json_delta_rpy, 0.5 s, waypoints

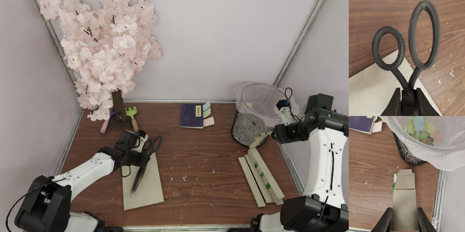R 296 -383 288, 48 7 -87, 19 -98 3, 32. L 296 137 94, 42 -40 -81, -33 -90 27, 22. Camera -148 24 888, 66 -1 -75, 0 -100 2

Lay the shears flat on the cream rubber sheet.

{"right": {"position": {"x": -28.0, "y": -31.6, "z": -42.7}, "rotation": {"roll": 2.2, "pitch": 0.5, "yaw": 2.5}, "grip": 0.00}, "left": {"position": {"x": -25.7, "y": 25.0, "z": -37.2}, "rotation": {"roll": 16.9, "pitch": 3.5, "yaw": 2.3}, "grip": 0.00}}
